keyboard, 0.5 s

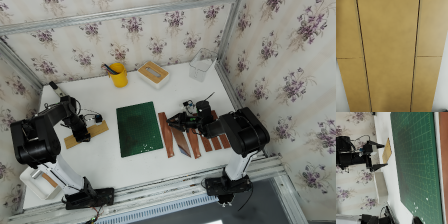R 0 789 400, -95 29 13, 28 96 -6, 29. L -446 863 379, 0 100 -1, 48 0 -88, 87. Camera 877, -1 86 51, 100 1 0

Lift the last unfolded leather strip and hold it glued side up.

R> a18 r2 s1 e1 j5 x1
